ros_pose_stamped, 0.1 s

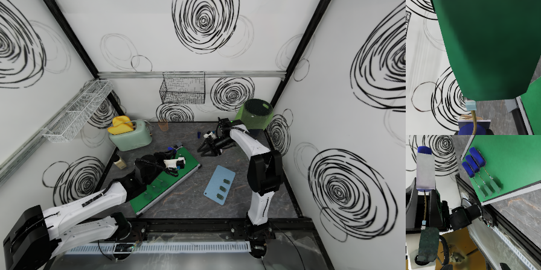R 313 -64 222, -24 86 -46, -13 -49 -86, 36. L 315 82 220, 86 -42 -29, -39 -18 -91, 19. Camera -55 -71 801, 64 0 -77, 0 -100 0
right_pose: {position: {x: 0.3133, y: -0.0643, z: 0.2224}, orientation: {x: -0.853, y: -0.003, z: 0.137, w: 0.503}}
right_gripper: {position: 0.0363}
left_pose: {position: {x: 0.3154, y: 0.0822, z: 0.2204}, orientation: {x: -0.532, y: 0.600, z: -0.552, w: 0.228}}
left_gripper: {position: 0.0189}

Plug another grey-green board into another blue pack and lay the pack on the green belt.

right_pose: {position: {x: 0.2961, y: -0.1019, z: 0.1997}, orientation: {x: -0.879, y: -0.099, z: 0.085, w: 0.458}}
right_gripper: {position: 0.0371}
left_pose: {position: {x: 0.3027, y: 0.1102, z: 0.1783}, orientation: {x: -0.548, y: 0.692, z: -0.415, w: 0.219}}
left_gripper: {position: 0.0000}
